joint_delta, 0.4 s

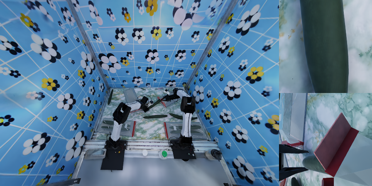R joints -5 138 109 -66 -62 -23, 461 -198 80, 5 88 -47, 27 -46 -85, 1. L joints -36 121 80 -22 9 21, 373 -11 15, 24 -39 -89, -87 -49 -2, 43. Camera -135 45 915, 65 3 -76, 1 -100 -4

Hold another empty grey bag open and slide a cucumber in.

R500500500500500500499 L499510503508508495491
